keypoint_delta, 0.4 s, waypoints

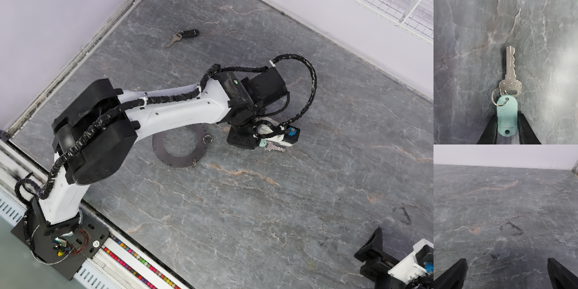R 378 707 -19, 48 45 76, 85 -1 -53, 90. L 92 755 229, 30 95 -10, -32 1 -95, 21. Camera 769, 0 96 27, 100 0 0

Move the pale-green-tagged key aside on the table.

R500500500 L506500486514501531494498526
